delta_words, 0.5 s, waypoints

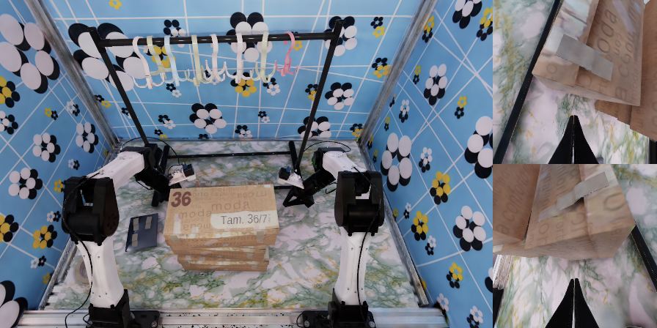R 137 797 477, -70 68 -21, 7 37 93, 0. L -227 788 489, 60 79 -11, 25 -31 -92, 0. Camera 879, -1 77 64, 100 1 0

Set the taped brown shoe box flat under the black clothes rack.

R left 7 down 5 away 9 tipaway 3 ccw 4 tipright 1 L right 4 down 17 near 1 cw 11 tipright 7
